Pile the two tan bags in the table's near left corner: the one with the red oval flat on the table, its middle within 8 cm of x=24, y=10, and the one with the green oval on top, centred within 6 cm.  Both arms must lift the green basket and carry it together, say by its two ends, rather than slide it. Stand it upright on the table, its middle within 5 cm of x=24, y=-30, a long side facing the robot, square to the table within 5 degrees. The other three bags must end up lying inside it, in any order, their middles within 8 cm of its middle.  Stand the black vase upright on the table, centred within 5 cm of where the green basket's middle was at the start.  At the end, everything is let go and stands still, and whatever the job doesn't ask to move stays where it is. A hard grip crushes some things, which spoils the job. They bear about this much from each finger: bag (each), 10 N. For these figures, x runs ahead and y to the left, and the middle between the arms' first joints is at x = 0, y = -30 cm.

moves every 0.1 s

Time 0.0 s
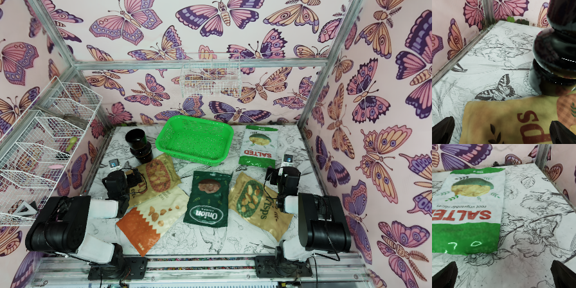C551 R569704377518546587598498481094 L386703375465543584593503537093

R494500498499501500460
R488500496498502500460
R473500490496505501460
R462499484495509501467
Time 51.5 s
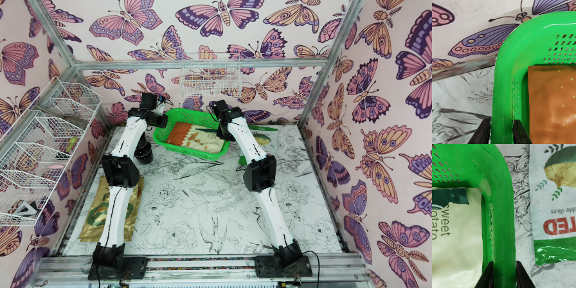C551 R512692414512592537596498473022 L425689443511578561596508473021

L499501500
R497504501 L497504499
R496506501 L496506498
R496506501 L496507498
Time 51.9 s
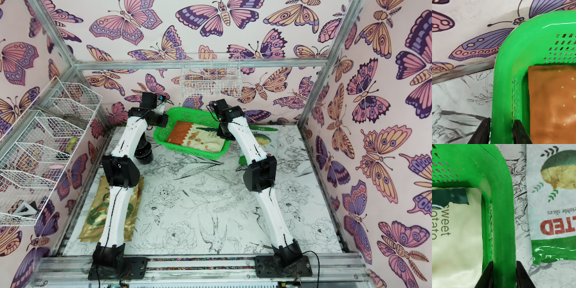C551 R512691414513592538596498473022 L426689443511578562596509472021

R500505494 L500505494497500502500
R503504487497500502500 L503504489496501502500
R510498469497502502500 L512498475496502501500
R517486457499503502500 L521488463497503500500
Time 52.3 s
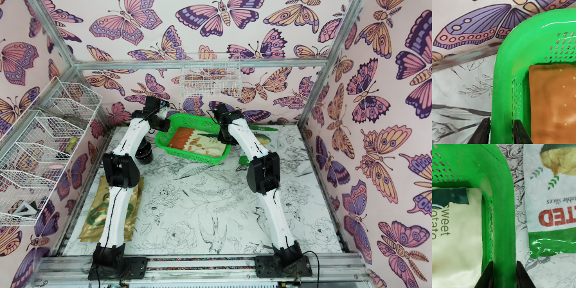C551 R514697406514594530596494473022 L428697437510584554595509469022

R519477449501502503500 L521470454501501500500
R517469453505501504500 L518455455506500500500
R513474457506499505500 L511458450507497500500
R510484457504497505500 L506470445505494500500
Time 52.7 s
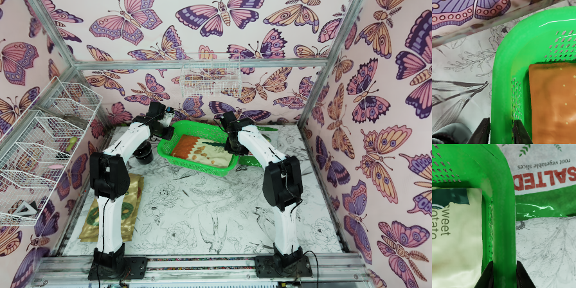C551 R521690388514595529596495472022 L436691420510584553594510466022

R506493457501495504500 L500483438502492500500
R504496458500493504500 L497489435500490500500
R500498460499491505500 L493491431500488500500
R499499460499490505500 L491492428499487500500
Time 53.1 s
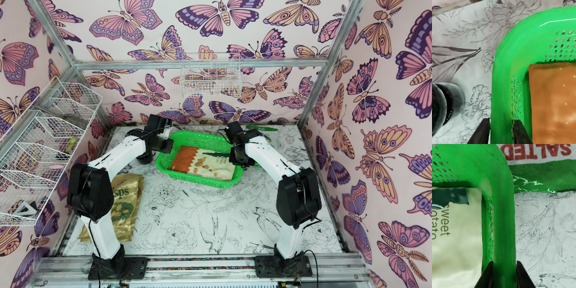C551 R523689373511595528598495479022 L436689398505585552596510473022

R497500461499489504500 L489495425499485500500
R495502460499488504500 L488498424498485500500
R494505460499488504500 L488503422499484500500
R493508459499488504500 L488506421498484499500
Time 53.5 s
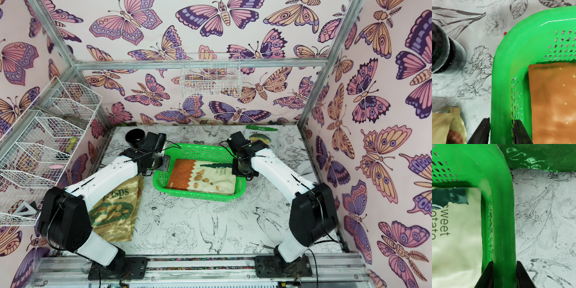C551 R524690360507596528599496490022 L434689375499585553598511484022

R492512459499487504500 L488512421498484499500
R491516460499487504500 L488516422498484499500
R491524467499489504500 L489524435498485499500
R490531474498491504500 L489531446497487500500
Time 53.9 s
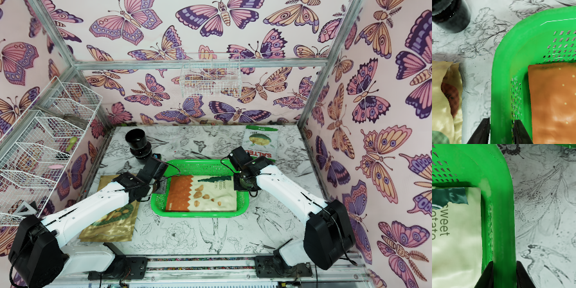C551 R523694348504596529600496501022 L433693353494584554599511494022

R490532485499493504500 L490533465497489500500
R490530491499495504500 L490531477498491500500
R491522497501496504500 L491523488499493500500
R492518499501497504500 L492518493500493500500
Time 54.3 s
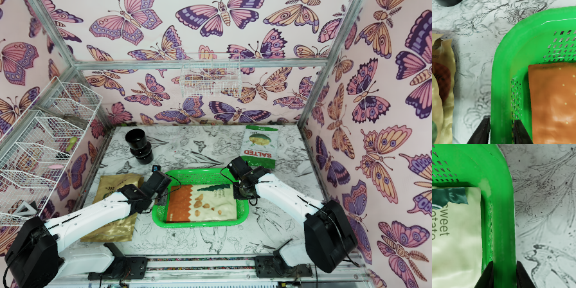C551 R523702345503596528600496504022 L432701347491585552599512498022

R492511500501498504500 L492512495499494500500
R493510498499498504500 L492511493498494499500
R493509495498498504500 L493510492497495499500
R493509495497498504500 L493510491496495499500
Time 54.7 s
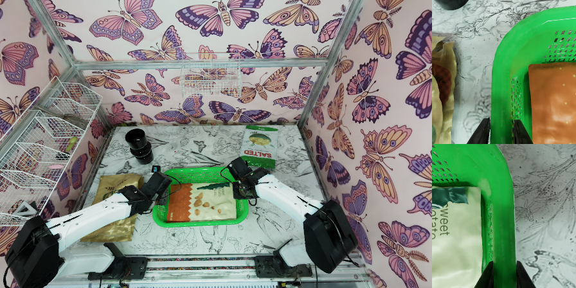C551 R523703346502595531600496504022 L432702348490583554599512499022

R493509494497498504500 L493510491496495499500
R493508494497498504500 L493510491496495499500
R494508493496498503500 L494509491496496499500
R495507493496499503500 L494508491496497500500
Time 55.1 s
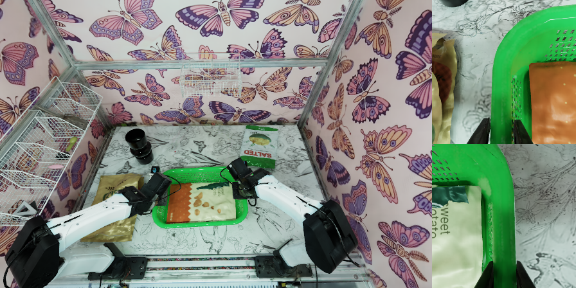C551 R522704346501595532600497505022 L432702347490583554599511502022

R497506493496499502500 L495506492496498500500
R497505494496499502500 L496506493496498500500
R498504494497500501500 L497504495497499500500
R498503495497500501500 L498504496
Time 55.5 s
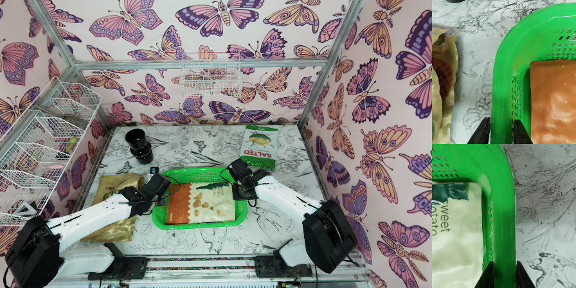C551 R522705346500595531600498506022 L431703347489584553599511504022

R499502496 L499503496
R499501497 L500502497
R500501497 L500502497
R500501497 L499502498
R500501497 L499502498
R500501497 L499501498
R500501498 L499502498
L499501498
L499502498
L500501498
L500501498
L500501498
R499500499500500500539 L499501498499501500538
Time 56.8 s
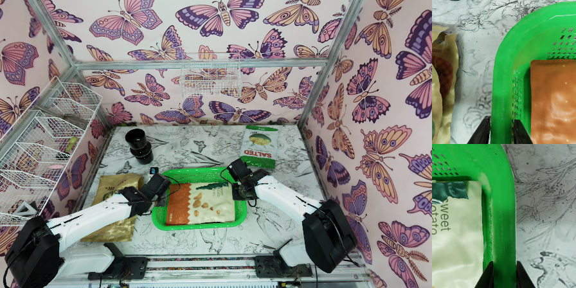C551 R521705344499596528600500507030 L431704345489585551599511503030

R499499500500500500539 L499500499499500500538
R503496504502501499522 L501495505503499499521
R507492510506503498500 L506488514508498497500
R507485511507503498500 L507481514508497497500
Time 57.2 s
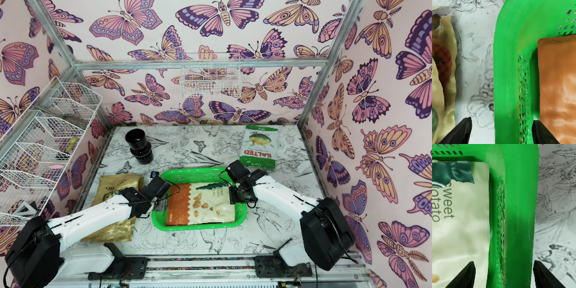C551 R519707341496597522600502509059 L429707341487588545599515499058

R507479511507503498500 L506475513508497496500
R510461516508502498500 L504454515510497496500
R511445522509502499500 L504435517512496495500
R517443535512501499500 L497429525515496494500
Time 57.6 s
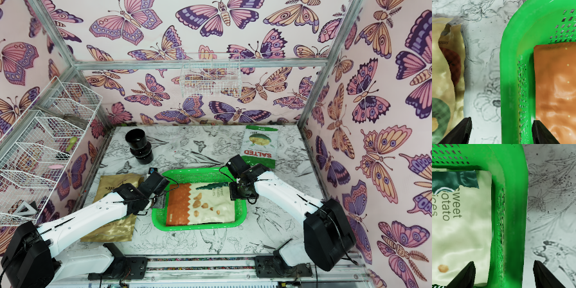C551 R519699344496597524600502509059 L430697342489588547599513499058

R524451542512500499500 L488435530516496496500
R534474555512498497500 L474456541518496497500
R537490568512496497500 L467467553521497497500
R537505580513494497463 L465473566527500495535
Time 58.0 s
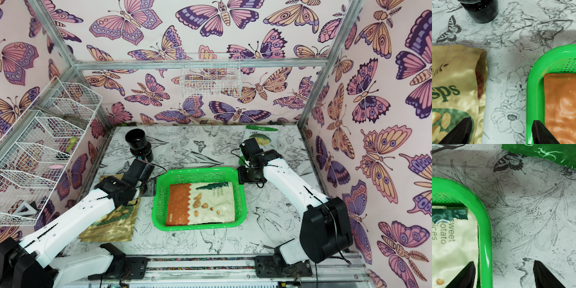C551 R529694358495596527600503509051 L420688351488583554599511505067

R534508589517492498463 L467475575532504493535
R530504588520491499481 L468473580541507493518
R527499585521492499500 L468467584549508493500
R522494575521493498500 L474465584550508496500
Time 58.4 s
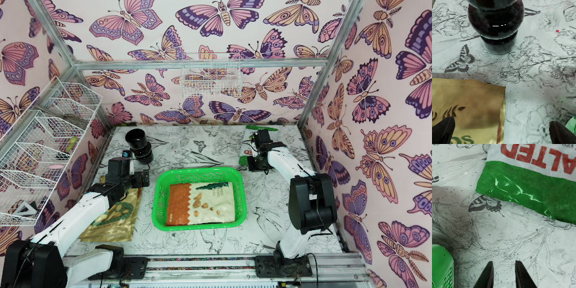C551 R538702379492594533599503515024 L406693366493571570600504506093

R520492568520494498500 L478458585549506498500
R524496572520494498500 L487452576543505499500
R530500581521495499500 L492450563537503499500
R533505584522495499500 L497448543530502500500
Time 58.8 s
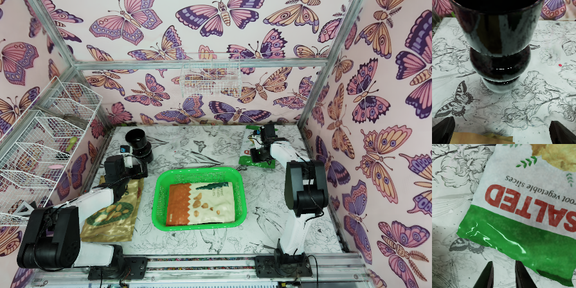C551 R544708396487590541598504522024 L402695382498555583600501501093

R532507580522495499500 L497450531525500500500
R524502562519496498500 L496453523521498500500
R517496548517497498500 L495459520518497499500
R512487534515499497500 L494463518516497499500
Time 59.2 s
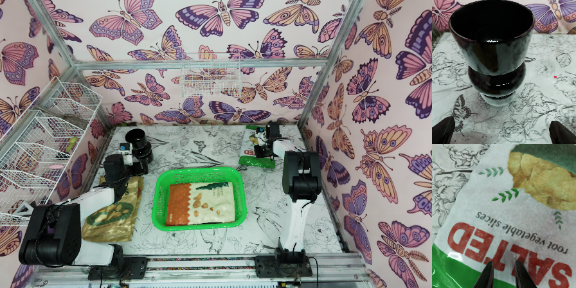C551 R548716409483586547596504527024 L402691385499549587600501500093

R511482527513501497500 L494464517515497499500
R513481523511502496500 L494467515513497499500
R514483521510503496500 L495472513512498499500
R514484520509503496500 L497479509509498499500
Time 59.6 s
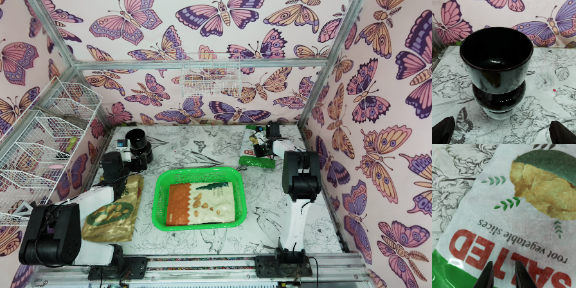C551 R548715411482585550596504529024 L401685388499541591600501501093

R514485519509504496500 L498487505506499499500
R513487516508504497500 L499493503503499499500
R511492511505503497500 L500497501
R507496505502502498500
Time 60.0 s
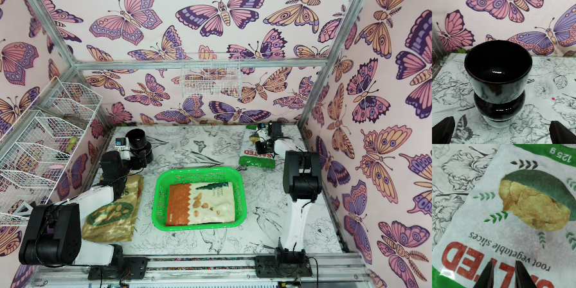C551 R551712415485582556596500527024 L401683389499537593600500501093

R503497502
hold
hold
hold
hold
R499501499
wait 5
R499501498
R500502498
